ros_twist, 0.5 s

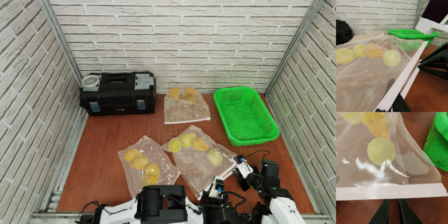R 213 -263 41, 64 34 -70, 57 -82 12, 16. L 173 -155 48, 97 -19 -14, -19 -98 -1, 0. Camera -126 51 887, 63 0 -77, 1 -100 0

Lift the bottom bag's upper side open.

right_twist: {linear: {x: 0.000, y: 0.000, z: 0.000}, angular: {x: 0.00, y: 0.00, z: 0.00}}
right_gripper: {position: 0.000}
left_twist: {linear: {x: 0.010, y: 0.007, z: 0.000}, angular: {x: 0.00, y: -0.01, z: 0.03}}
left_gripper: {position: 0.000}
